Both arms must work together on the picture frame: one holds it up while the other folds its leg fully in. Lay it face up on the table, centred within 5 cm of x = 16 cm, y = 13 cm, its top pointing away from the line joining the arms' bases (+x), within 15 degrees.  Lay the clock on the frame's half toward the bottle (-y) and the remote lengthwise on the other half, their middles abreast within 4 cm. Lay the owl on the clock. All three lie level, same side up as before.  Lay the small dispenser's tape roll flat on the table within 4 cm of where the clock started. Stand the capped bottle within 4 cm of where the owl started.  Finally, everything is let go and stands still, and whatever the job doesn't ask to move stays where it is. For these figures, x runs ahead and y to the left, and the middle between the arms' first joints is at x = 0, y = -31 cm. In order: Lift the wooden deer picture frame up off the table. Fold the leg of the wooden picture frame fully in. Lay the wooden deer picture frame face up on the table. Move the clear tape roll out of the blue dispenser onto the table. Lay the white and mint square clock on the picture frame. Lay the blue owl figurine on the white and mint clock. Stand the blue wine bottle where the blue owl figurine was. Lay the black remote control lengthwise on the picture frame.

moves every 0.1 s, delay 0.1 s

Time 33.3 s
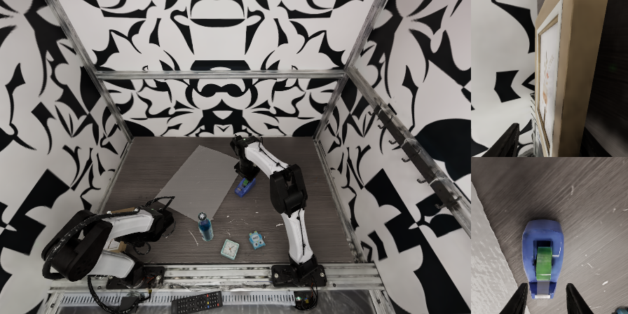C551 R514703380509599506577497436037 L385708313415552510552585501057

R499517504 L535517496497498478500
R500515503 L528511497498497482500
R500513503 L519507496499497487500
R500511503 L516492493496498486500
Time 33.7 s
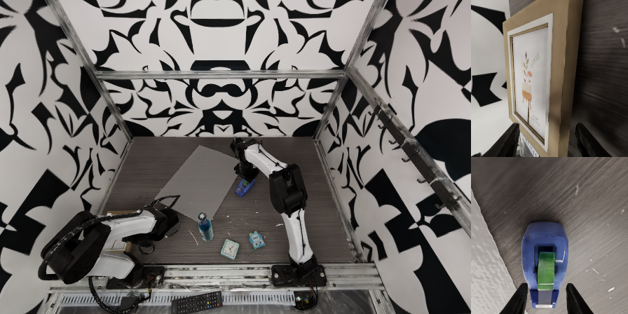C551 R514705381508599507577498436037 L392712314423563511563577500057

R501509502 L519477492495501483500
R501509501 L518477494495501484500
R502510500 L519481490490507486500
R502509500 L519488484483511488500
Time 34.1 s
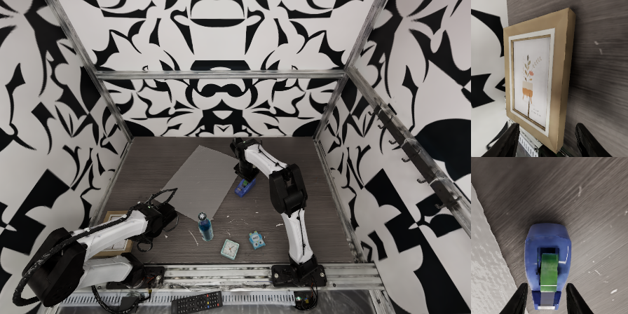C551 R514706381507599508576500436037 L397706315433573514574568502057

R501509500 L524493482481516488506
R500507500 L528494484482519487506
R500507499 L529498482481521488507
R500507499 L528499481480521488500
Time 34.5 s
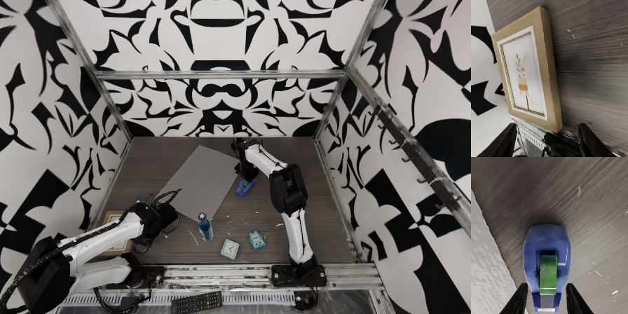C551 R514706381507599508576500435037 L401703313440578515577562485062

R500507499 L528499481481521488505
R500506499 L529498481481522487500
R500503499 L529498480481523487505
L530497479481523487500
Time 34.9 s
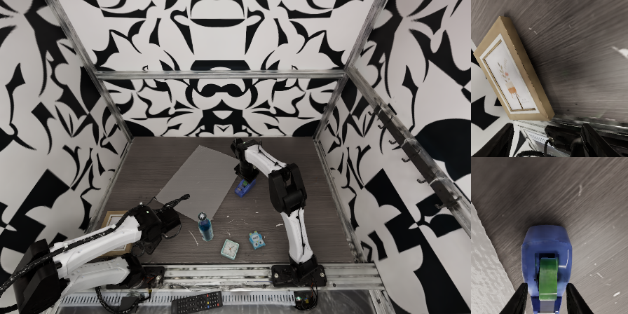C551 R514708381507599507576499434037 L409702308450585515574551456069

L530496477482523487505
L530495476482523488500
L530495475482523488505
L530494474482522488500
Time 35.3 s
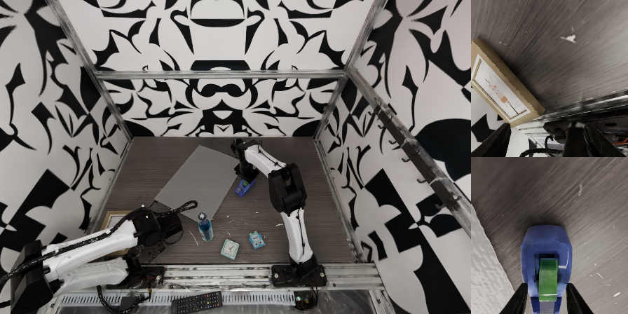C551 R514708381507599507575499434037 L416700304460591515563538433075

L531493473482522488505
L533492472482523488500
L537492472482523488506
L540492472482524489500
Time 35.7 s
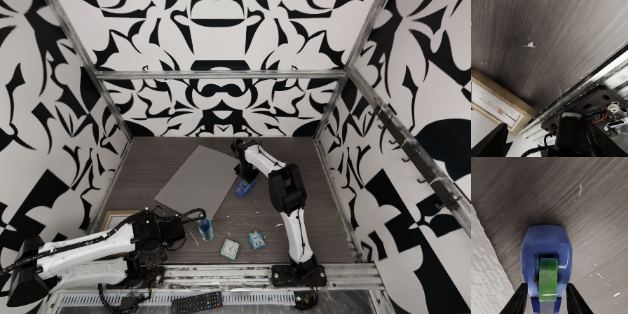C551 R514708381507599507575499434037 L424698299470595512547525416082

L545493474482523490505
L550495475483522490500
L543497479486517491500
L546497480488515489500
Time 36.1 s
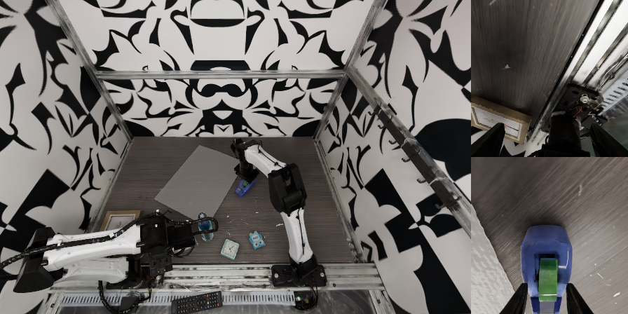C551 R514708381507599507575499434037 L433696294476597507529515405087

L550496481488515489500
L552497481488515489500
L555499481489516490500
L555500481490516490500
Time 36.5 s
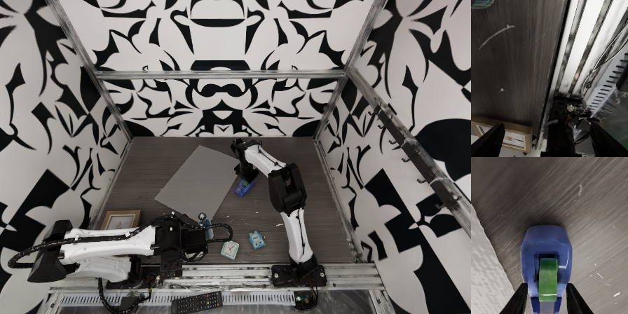C551 R514708381507599507575499434037 L446696291480598504513507401087

L557500482490516490500
L558502485491516490500
L558503487491516490500
L555504488492515490500
